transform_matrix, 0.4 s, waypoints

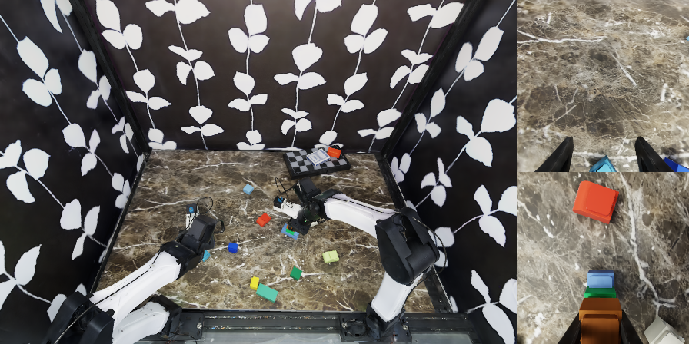R 316 -85 63, 17 29 -94, 87 -49 0, 29. L 265 246 98, 68 15 -72, 20 -98 -1, 58. Camera -125 52 898, 64 -1 -77, 0 -100 1
right matrix: 0.462 0.871 0.168 0.316 0.820 -0.491 0.293 -0.085 0.338 0.003 -0.941 0.063; gripper: 0.029
left matrix: 0.703 0.202 0.682 0.265 0.138 -0.979 0.147 0.246 0.697 -0.010 -0.717 0.098; gripper: 0.058

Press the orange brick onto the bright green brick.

right matrix: 0.468 0.871 0.151 0.315 0.823 -0.492 0.284 -0.085 0.322 -0.009 -0.947 0.056; gripper: 0.000
left matrix: 0.704 0.201 0.681 0.265 0.138 -0.979 0.147 0.246 0.697 -0.010 -0.717 0.098
